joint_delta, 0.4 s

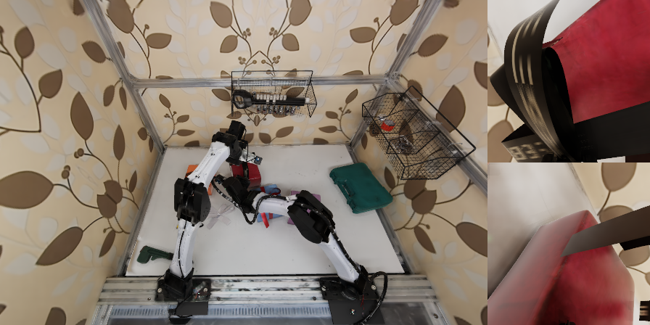R joints 53 135 95 5 42 -34, 448 102 83, 90 8 -43, 41 -48 77, 0. L joints -23 131 130 -61 1 91, 513 88 166, 43 -20 -88, -80 36 -48, 19. Camera -109 63 885, 64 1 -77, -1 -100 -2

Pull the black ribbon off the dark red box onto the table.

R512480531404503588500 L550450546445529546495
